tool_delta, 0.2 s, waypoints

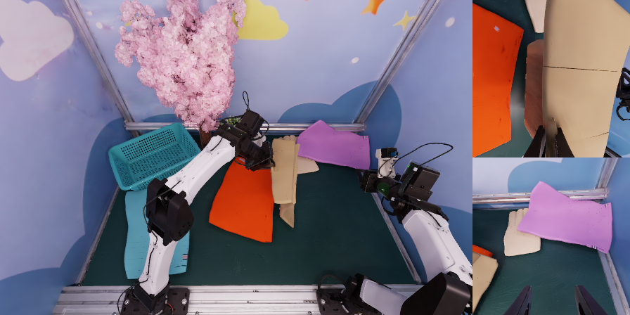R 464 580 413, -4 50 87, 100 5 2, 46. L 135 572 433, 68 72 9, 73 -68 -4, 11. Camera 793, 1 77 63, 100 -1 0

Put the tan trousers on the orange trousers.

R500500500500500500499 L503489435499511507489
